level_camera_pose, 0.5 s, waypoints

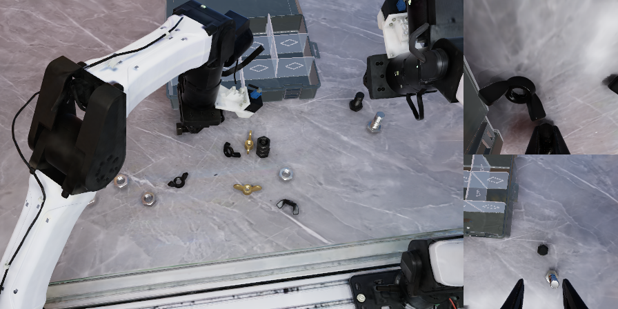R 253 572 467, -7 82 57, 99 0 13, 40. L -69 688 446, -17 99 -2, 15 1 -99, 16. Camera 706, 0 87 49, 100 0 0
R563643367493582557599500513040 L483672361483599498515501401016

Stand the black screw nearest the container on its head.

R563643367493582557599499513040 L483666361493600501517502401012
